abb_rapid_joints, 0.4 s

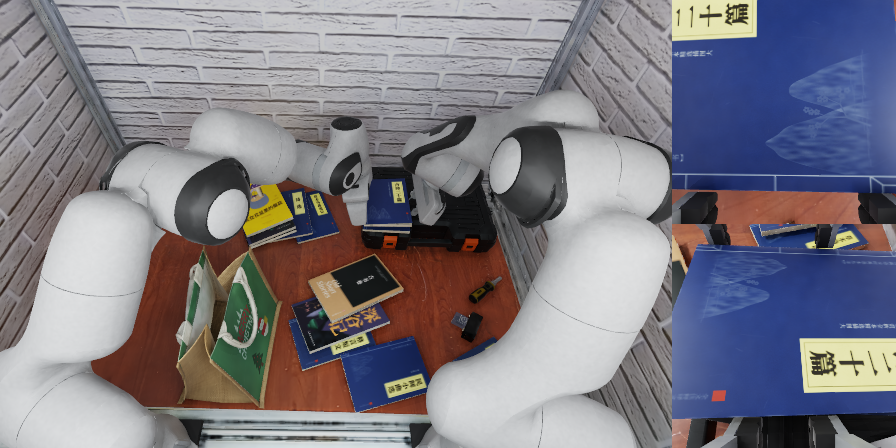R joints -16 29 16 -117 21 142 -64, 592 -271 111, 0 36 -93, 100 -1 -1, 25. L joints -24 45 -12 -89 0 139 102, 584 -121 108, -1 -18 -98, -100 0 1, 78. Camera -115 -40 891, 63 -1 -78, 1 -100 3
T_ROB_R: MoveAbsJ [-16.1,28.8,16.0,-116.9,21.4,141.8,-63.6], vmax, fine, tool0;
T_ROB_R: g_MoveTo 25.2;
T_ROB_L: MoveAbsJ [-24.3,45.3,-12.5,-89.4,-0.1,139.1,102.4], vmax, fine, tool0;
T_ROB_L: g_MoveTo 78.0;

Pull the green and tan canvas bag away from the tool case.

T_ROB_R: MoveAbsJ [-18.2,28.8,16.8,-117.7,23.5,142.2,-66.3], vmax, fine, tool0;
T_ROB_R: g_MoveTo 26.0;
T_ROB_L: MoveAbsJ [-22.5,45.4,-13.8,-89.9,-1.1,140.7,105.3], vmax, fine, tool0;
